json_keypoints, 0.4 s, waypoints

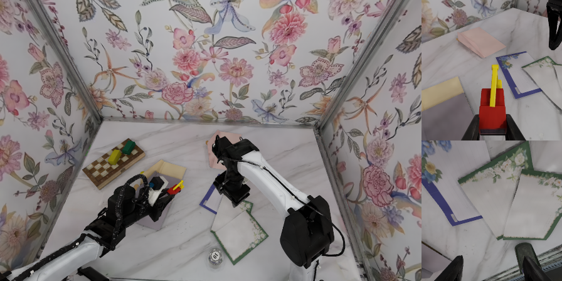R 287 -92 131, -11 8 -99, -71 -71 2, 64. L 288 117 133, 66 -63 -41, -69 -72 -1, 27. Camera -41 -37 861, 62 2 -78, 5 -100 1
{"right": {"points": [299.3, -100.8, 249.9, 316.3, -61.8, 130.0, 256.9, -121.5, 131.8]}, "left": {"points": [209.0, 192.4, 182.9, 271.8, 100.1, 133.0, 304.3, 134.1, 133.2]}}

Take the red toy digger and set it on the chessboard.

{"right": {"points": [287.0, -149.1, 238.6, 286.5, -90.5, 125.7, 265.1, -170.9, 115.3]}, "left": {"points": [239.8, 307.7, 168.0, 329.9, 245.8, 115.4, 345.0, 278.1, 115.2]}}
